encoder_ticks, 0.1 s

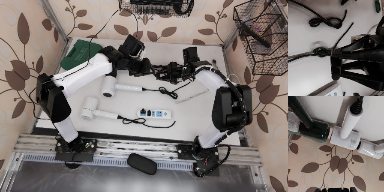R joints 13 96 67 -29 -52 108, 348 -94 163, 15 84 -53, -96 -2 -29, 27. L joints -42 102 93 -42 16 -42, 328 -41 215, 26 -60 -76, -16 -80 58, 38. Camera -131 -35 833, 47 2 -88, 5 -100 1
2192,3144,2812,1715,1460,3271,27,1571,3212,3103,1568,2234,1567,38

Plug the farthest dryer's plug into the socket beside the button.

2192,3144,2812,1715,1460,3271,16,1573,3228,3105,1587,2245,1567,38
